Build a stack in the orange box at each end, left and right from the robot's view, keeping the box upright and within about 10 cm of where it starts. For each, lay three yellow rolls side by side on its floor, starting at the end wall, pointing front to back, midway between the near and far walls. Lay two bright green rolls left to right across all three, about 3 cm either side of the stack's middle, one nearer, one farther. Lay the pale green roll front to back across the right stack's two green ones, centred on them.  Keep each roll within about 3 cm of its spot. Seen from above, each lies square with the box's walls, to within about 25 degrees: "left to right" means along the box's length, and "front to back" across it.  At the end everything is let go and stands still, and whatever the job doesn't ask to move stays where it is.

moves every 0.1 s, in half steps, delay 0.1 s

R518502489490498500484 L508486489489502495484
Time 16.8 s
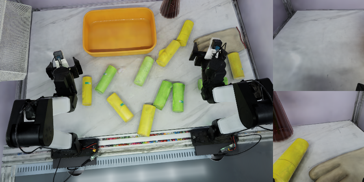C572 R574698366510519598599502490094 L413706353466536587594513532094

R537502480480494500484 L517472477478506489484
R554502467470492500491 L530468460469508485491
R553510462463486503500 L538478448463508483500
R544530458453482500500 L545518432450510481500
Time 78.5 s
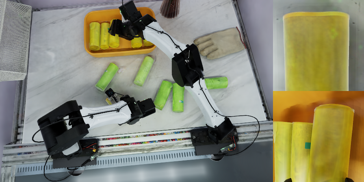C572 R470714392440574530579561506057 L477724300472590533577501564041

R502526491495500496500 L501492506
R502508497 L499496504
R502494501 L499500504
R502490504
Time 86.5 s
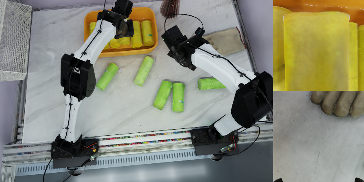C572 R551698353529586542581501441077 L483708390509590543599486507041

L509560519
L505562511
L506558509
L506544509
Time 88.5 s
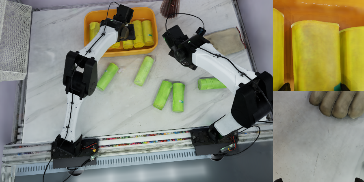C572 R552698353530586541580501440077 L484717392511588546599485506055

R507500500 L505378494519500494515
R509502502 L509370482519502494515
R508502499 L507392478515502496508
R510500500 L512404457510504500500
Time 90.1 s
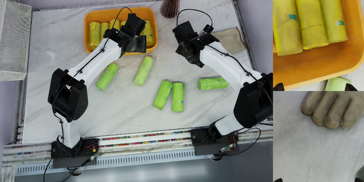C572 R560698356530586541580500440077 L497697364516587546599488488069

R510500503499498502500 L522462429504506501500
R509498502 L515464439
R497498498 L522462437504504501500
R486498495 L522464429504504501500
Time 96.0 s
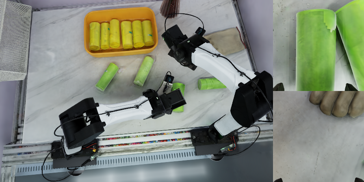C572 R551698353529586541580501440077 L523717309517589542593500462069

L507552508
L505544506
L504542505
L504540505
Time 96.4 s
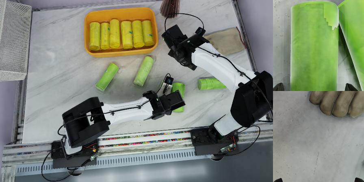C572 R551698353529586541580501440077 L524720309518589542593499462069

L501528506
L499516504
L499514504496502502460
L499514504496502502460
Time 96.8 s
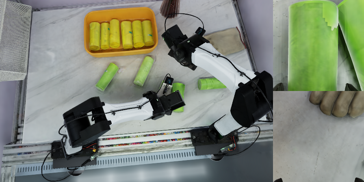C572 R551698353529586541580501440077 L524721309518589542593499462046

L499514504496502502460
L500514503496502502461
L500514503496502502461
L500514503496502502461
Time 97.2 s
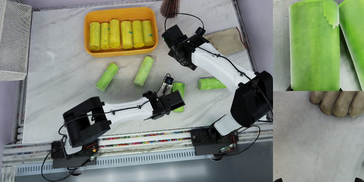C572 R551698353529586541580501440077 L524721310518589542592499462040

L502514501
L501514498
L501512498
L500512497
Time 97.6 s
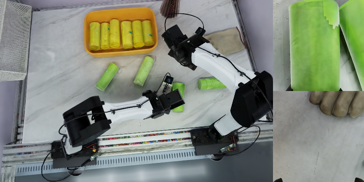C572 R551698353529586541580501440077 L524721310518589541592499462040

L500512497
L498512496
L498510496
L495510496
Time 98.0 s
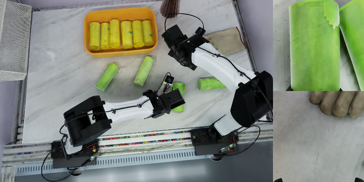C572 R551698353529586541580501440077 L525721311518589541592499462040

L495510496
L495510496
L495510496
L495510496
L495510496
R510500497 L495510496
R520500493501496498500 L495510496
R534502488502494497500 L495482496499500502490
R545500483502492494500 L495456496500500500490
R546492484504490495500 L495428496502500497490
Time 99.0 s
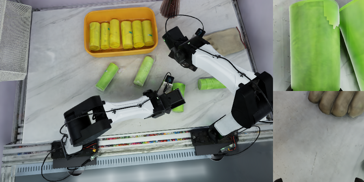C572 R554699350530586540582498443077 L525721310518590540592499461040

R543488489505490496500 L497400498505500494490
R536490492505490496500 L500386500507500490490
R536492492505490496500 L499364512511506488490
R537494490505490496500 L498352523514512488490
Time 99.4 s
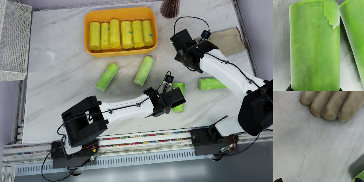C572 R559699349530586542584497446077 L523715309515591538592501460040

R534494488505490496500 L494366525514514491490
R535494486505488496500 L481378533515516493490
R536494484506486495500 L470390538515520496490
R538496478505484494500 L461396546516524499490
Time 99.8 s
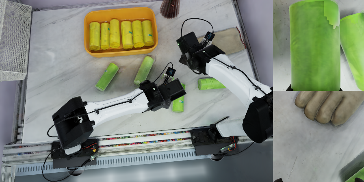C572 R564699347530584545587496450077 L520704313517591538589502454040

R536494474506480492500 L460394555517524497490
R522494469506478492500 L460398558518526496490
R513496465509478492500 L459404556520528497490
R502496464508480493500 L457412558520530497490
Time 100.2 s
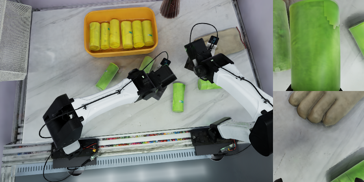C572 R568698342529583549591493458077 L512698322517591537583507445040

R493498462508480493500 L457418558520530497490
R486496465508484493500 L457424558521530495490
R488498466507488490500 L457426558521530495490
R490498466507492490500 L459430556522532497490
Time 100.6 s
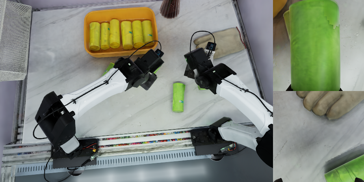C572 R564698336524581554595492469077 L503695331518591536576510435040

R493500462506494492500 L457434558522532497490
R495502459506496492500 L459438559524532495490
R497502460506498492500 L461438560524530495490
R497502460505500494500 L462436562525530493490
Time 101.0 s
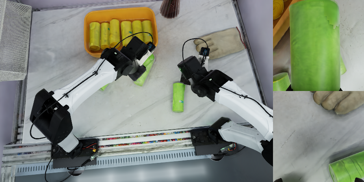C572 R559698331522580557597490477077 L493694340519592535567514427040

R498502462505502494500 L462436562526532495490
R498502462506502495500 L465436564526532495490
R500504460506502495500 L466436567526532495490
R500504460506502495500 L469436569526532495490
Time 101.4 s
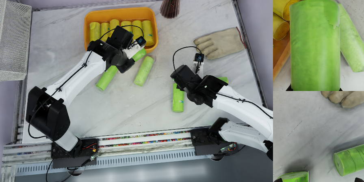C572 R555698325520579558598489481077 L483693348522591535557517420040

R501504461508504493500 L470442572526532495490
R500504463508504493500 L468452571525532496490
R503506465508504493500 L468454571524532498490
R503508465506504492500 L468450571525532496490
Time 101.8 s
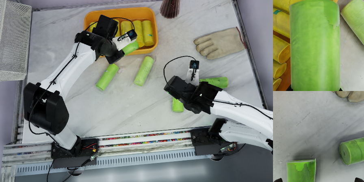C572 R550698319518578560598489484077 L475693358525590535547520414040

R505508466506504492500 L468446571525532496490
R503508465506504492500 L466448567524532498490
R505506466506504492500 L465450564523532499490
R504504468508504493500 L465454561521532498490
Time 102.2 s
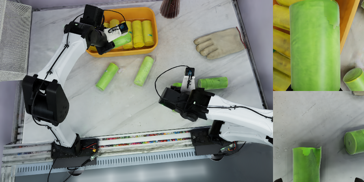C572 R547700313517577561598488487077 L466692369529588537537525410040

R502502470508504493500 L465454558521532498490
R501500471509502494500 L465456558521532498490
R500498470509502494500 L465456558521532498490
R505494484510504497500 L482456539517526497490
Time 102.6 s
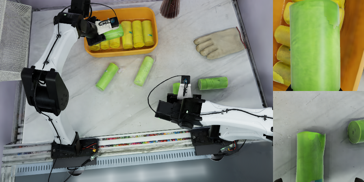C572 R543702306517577562599486491077 L457692379533587537524530408040

R507494488510504497500 L486458532515524496490
R507494490508504496500 L490460527515524496490
R505496486509502494500 L488458533515522496490
R508494493508502496500 L491460526515516496490
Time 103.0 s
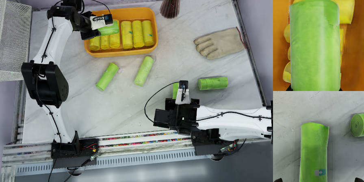C572 R542703303517576562599486491077 L453692384536586535516532407040

R511494495508504496500 L493462520514514495490
R511492498508504496500 L499464514514514495490
R510494497508502493500 L501462518514512495490
R510494497508500493500 L499464519514510495490
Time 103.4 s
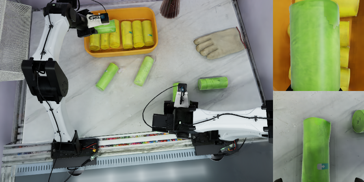C572 R541704302517576563599486491077 L450693386537586535511533406040

R511492498506500495500 L499462519514510495490
R513492499506500495500 L499462519514510495490
R513492499506500495500 L499462519514510495490
R512492501506502495500 L502460514512508494490
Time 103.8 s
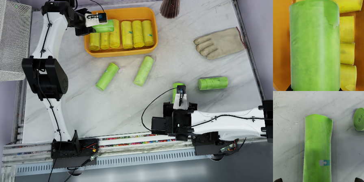C572 R541704300516576563599486492077 L448694388538586534508534406040

R513494502508502493500 L506460509511506495490
R514492505508502493500 L510458507511504495490
R515492506506502495500 L512456507511504495490
R515490506506502495500 L512456507512502494490
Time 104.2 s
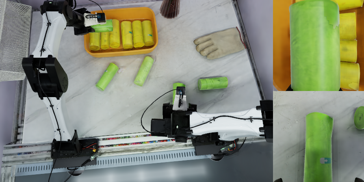C572 R540704300516576563599486491077 L447695389539586534507534406040

R515490506506500495500 L512456507512502494490
R512490507506500495500 L511460505509502494490
R509492504 L508462506511502495490
R508496503 L506466505510502497490
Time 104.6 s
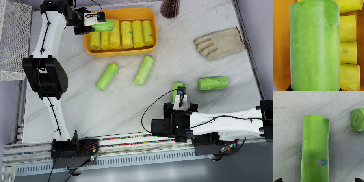C572 R542703300518574565598484490077 L448693390541584535507535407040

R503498502 L504476501506500499490
L502478501
L500480500
L497484500
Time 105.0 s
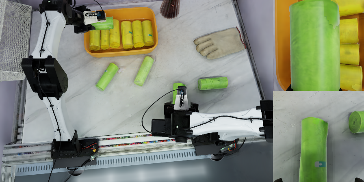C572 R542703301519573566598484490077 L449691390541583536507537407040

L498492499
hold
hold
L499506502
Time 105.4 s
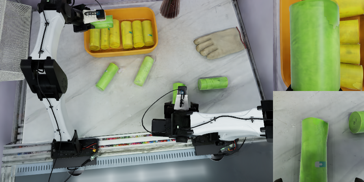C572 R542703301518573566598484490077 L449689390541583537507538408040

L499504502
L499506502
L497506500
L498508499
L498508499
L498508499
R501516518 L501524518
R504530535 L506540536
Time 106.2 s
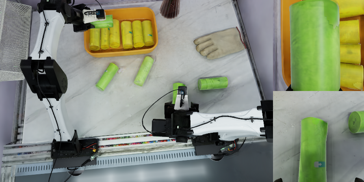C572 R542703301518573566598483491077 L449688390541583538507539408040

R503544547 L507560548
R494550548 L506588546494498501490
R483556537504494505500 L505602534492498501490
R477558528502494507500 L507592528
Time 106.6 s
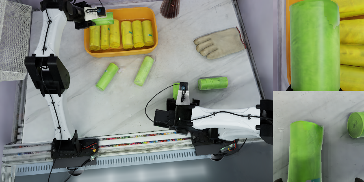C572 R547711307522574564598481488077 L449695397541583538508539408040

R474544518504494505500 L507566520
R476538512502496507500 L506560512
R480534510502498507500 L504564505
R487534508 L502568501494500501490
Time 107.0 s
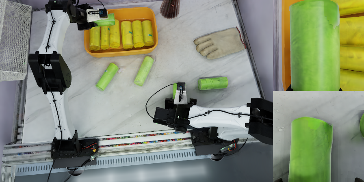C572 R545718309519574565598483491077 L449699399541582540508541409040

R488532506 L502562501494500501490
R486526505 L503554502
R489524505 L502550501
R492520504 L503550500494500501490
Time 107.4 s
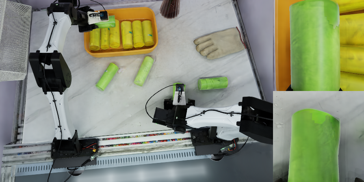C572 R544722309519574565598483491077 L449702399541582540508541409040

R492516504 L501548498492500501490
R493510502 L501542498494500501490
R496504502 L501540498494500501490
R497498500 L502538497492500501490
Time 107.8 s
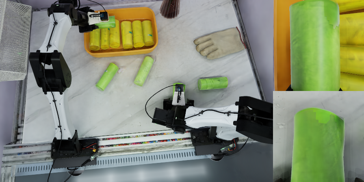C572 R544723310518573566598484491077 L449703400541581541508541409040

R497496500 L502538497492500501490
R497496500498500499460 L501536496492500501518
R498496499498500499460 L502530497494500501518
R496496499500500500460 L502524497494500501516
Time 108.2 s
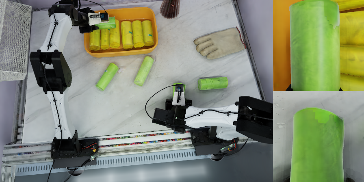C572 R544723309519573566598483491042 L449705400541582540508540409057

R494496501499500502460 L502524497
R494496501499502502460 L501524496
R493496502499502502460 L501522496
R492496501500500503460 L501518496
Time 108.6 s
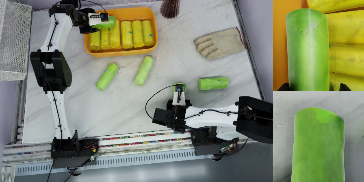C572 R544722309519573566598483491040 L449705400541582540508540409057

R493498500 L502516494
L500514493
L500512493
L500510493
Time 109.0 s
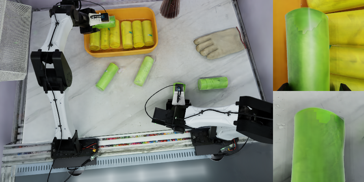C572 R544722310519573566598483491040 L450706400541582540508540409057

L500510493
L499508494
L499506494
L499506494
L499504494
L499504494
L499504494
L499504494
L498504496
L498504496
L498504496
L498504496
L500504497
L500504497
L500502497
L500502497
L500502497
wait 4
R502474501 L498492496500500500500
R502450501 L499482494503500500500
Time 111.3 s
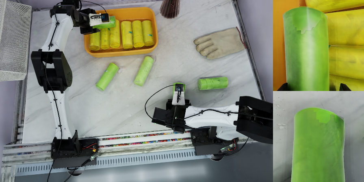C572 R544722310518573566598484490040 L450707400541582539508540409057

R502422501 L500468490506500499500
R506410499 L501454488508500499500
R515424496498500489490 L499446487510500500500
R519422504497488483490 L501418496517502497500
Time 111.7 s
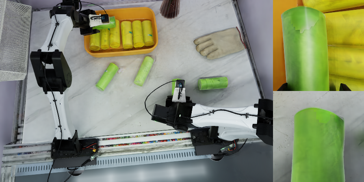C572 R540708311514573567599491490040 L450706398541583538508539408057

R518418513497474480490 L500392503524502498500
R506418529499464482490 L502378497527500497521
R494428538499456482490 L504366495532498496521
R483448547498452479490 L507368488531490495511
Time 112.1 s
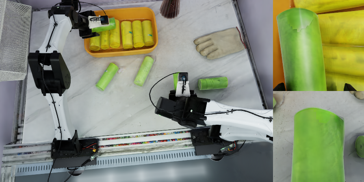C572 R542695315508572569599488500040 L449704392541584535508535406077

R471460553498448479490 L509374487528484493500
R457464562501446486490 L512390484525480493500
R446462567504444491490 L512402484523478492500
R440464572505444494490 L509412484522474494500
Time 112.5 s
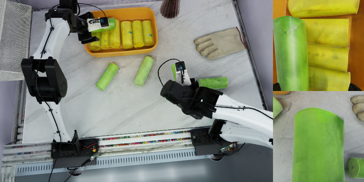C572 R541692323503574568596478519040 L451699382539586534516530406077

R433464575507442498490 L508412489522474494500
R430466578507442500490 L509410492523472492500
R429472580507442500490 L510410490524472491500
R426476580509442502490 L509414487524472491500
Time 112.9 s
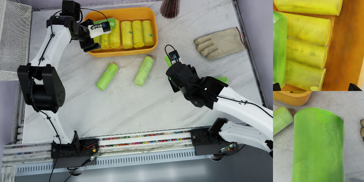C572 R537689334492574566589475539040 L452699373534588532529522407077

R424474583510440503490 L509416487524472491500
R424472583512440504490 L510416490524472491500
R424470583514440505490 L509418492524472491500
R424470583515440506490 L510422490523472489500
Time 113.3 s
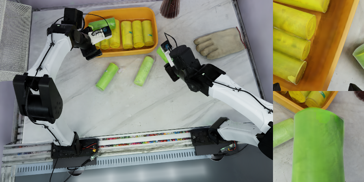C572 R532690345479576562577474558040 L453697363530590531541517410077

R425472582515442506490 L511426488523472489500
R428472584515442506490 L511430488523472489500
R430472582515442506490 L512434487521472488500
R430472582517442507490 L511438488521472488500
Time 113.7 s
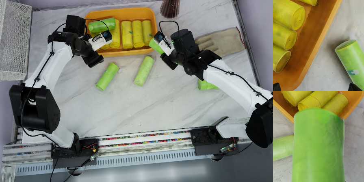C572 R526689357467575557563472573040 L454697354527592529553511416077

R432474579517442507490 L511442488521472488500
R433476577517442507490 L511450488521472488500
R434476576515442506490 L513454489522472487500
R436480574515442506490 L513458492522470487500
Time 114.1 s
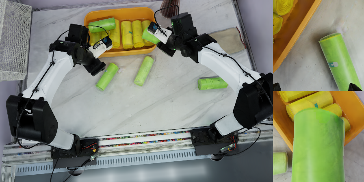C572 R520688370455573551546469583040 L455699344524593527564506423077

R439484569512442507490 L514460498525470486500
R444494563509442504490 L515464503525470486500
R446500560506442505490 L514466505525472486500
R455502534504454505490 L513458522528478486500
